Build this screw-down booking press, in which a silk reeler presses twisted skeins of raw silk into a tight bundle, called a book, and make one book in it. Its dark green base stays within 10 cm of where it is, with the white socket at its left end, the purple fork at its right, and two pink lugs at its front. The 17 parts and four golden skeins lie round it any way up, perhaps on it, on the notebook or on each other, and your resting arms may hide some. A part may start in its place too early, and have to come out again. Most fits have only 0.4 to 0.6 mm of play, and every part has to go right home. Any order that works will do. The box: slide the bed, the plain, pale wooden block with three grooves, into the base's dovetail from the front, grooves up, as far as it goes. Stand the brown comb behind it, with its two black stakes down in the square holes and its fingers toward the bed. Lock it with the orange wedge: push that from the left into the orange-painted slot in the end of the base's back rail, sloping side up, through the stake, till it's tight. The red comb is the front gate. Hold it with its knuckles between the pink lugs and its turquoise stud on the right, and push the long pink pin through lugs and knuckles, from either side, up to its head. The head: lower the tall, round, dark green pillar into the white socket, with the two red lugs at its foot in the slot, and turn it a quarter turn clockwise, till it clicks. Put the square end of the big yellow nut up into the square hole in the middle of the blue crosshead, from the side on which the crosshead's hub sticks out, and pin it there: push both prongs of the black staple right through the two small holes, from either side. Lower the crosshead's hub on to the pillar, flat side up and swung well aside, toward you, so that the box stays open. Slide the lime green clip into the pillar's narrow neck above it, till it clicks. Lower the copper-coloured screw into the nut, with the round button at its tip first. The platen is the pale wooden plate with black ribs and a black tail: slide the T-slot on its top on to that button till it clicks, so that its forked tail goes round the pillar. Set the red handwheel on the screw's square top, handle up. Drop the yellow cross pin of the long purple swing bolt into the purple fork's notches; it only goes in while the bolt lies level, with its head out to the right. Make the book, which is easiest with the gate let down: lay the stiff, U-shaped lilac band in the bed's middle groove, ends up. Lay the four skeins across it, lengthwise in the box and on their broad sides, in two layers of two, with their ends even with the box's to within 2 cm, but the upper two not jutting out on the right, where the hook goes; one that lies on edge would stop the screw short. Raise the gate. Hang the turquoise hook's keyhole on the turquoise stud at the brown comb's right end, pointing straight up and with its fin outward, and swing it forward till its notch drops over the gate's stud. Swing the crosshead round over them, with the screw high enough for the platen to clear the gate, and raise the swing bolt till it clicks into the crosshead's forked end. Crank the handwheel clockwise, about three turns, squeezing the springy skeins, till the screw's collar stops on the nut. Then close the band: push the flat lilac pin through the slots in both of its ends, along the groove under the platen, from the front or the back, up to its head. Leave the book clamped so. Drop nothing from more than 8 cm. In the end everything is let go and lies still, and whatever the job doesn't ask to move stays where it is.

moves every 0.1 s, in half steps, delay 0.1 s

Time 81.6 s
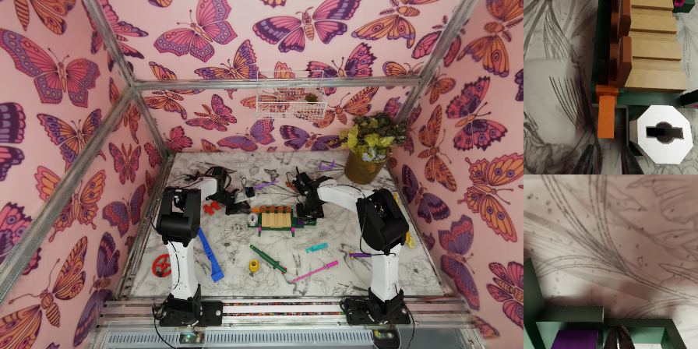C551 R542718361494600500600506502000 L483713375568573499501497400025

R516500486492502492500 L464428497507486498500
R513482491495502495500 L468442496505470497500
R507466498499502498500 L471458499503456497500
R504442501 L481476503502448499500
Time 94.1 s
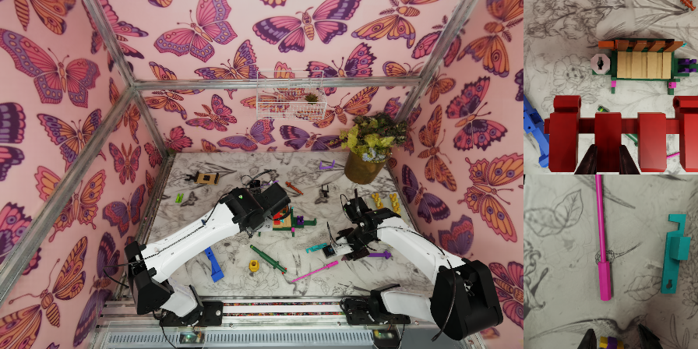C551 R570706323478597492465500594031 L492669338499591542600502499020

R500510484492502498500 L500492498
R501510482492502498500 L500494500
R501510482492502498500
R501510480492500498500
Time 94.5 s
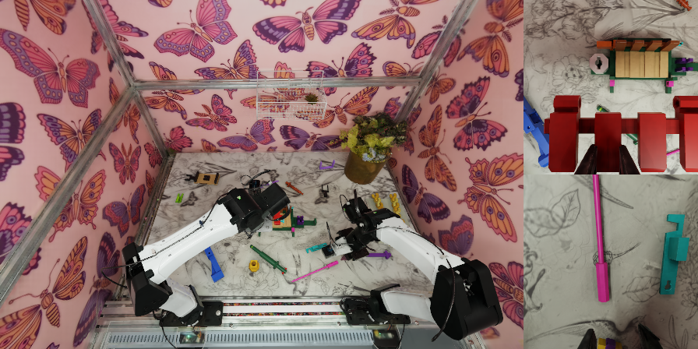C551 R570706323478597492465499594031 L492668338500591542600501498020

R500506484492500498500
R501502488
R502502492
R501500494
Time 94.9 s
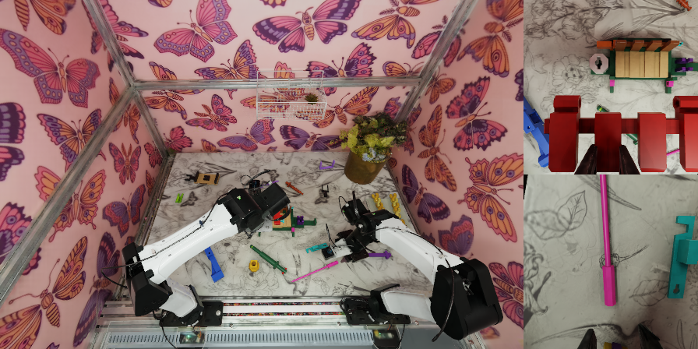C551 R570707321478597490465502594031 L492668338500591542600501498020

R501500496
hold
hold
hold
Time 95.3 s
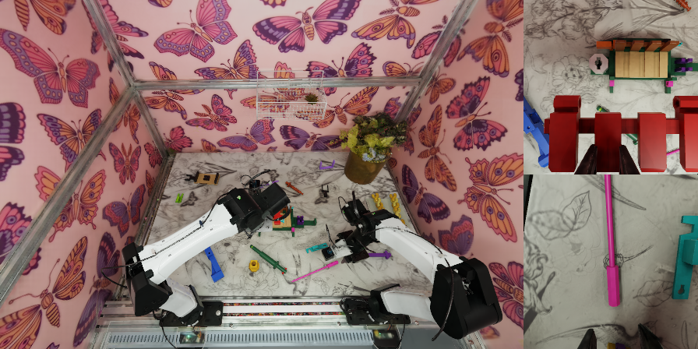C551 R570707321479597489465503594031 L492668338500591542600501498020

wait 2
R496512499
R492524498
R490534498
R487538501
R489526510506500501500
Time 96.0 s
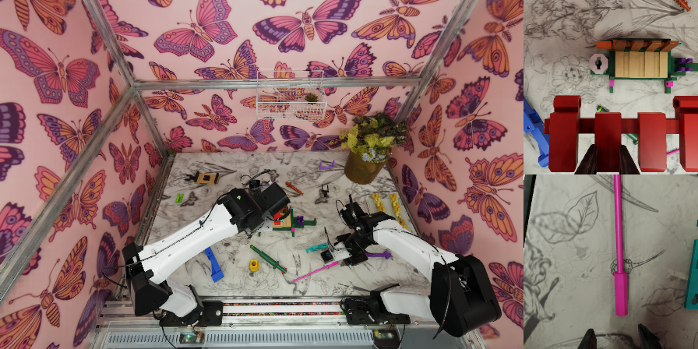C551 R569711319479597486465506593031 L492668338500591542600501498020

R489524512508500502500
R491522512508500502500
R492524508506500501500
R494518509
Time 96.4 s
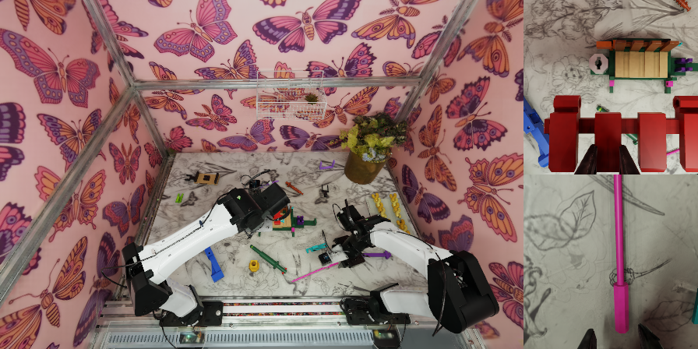C551 R568715319479597487464505593031 L492668338500591543600501498020

R493516511
R493516511
R494520507
R495520505
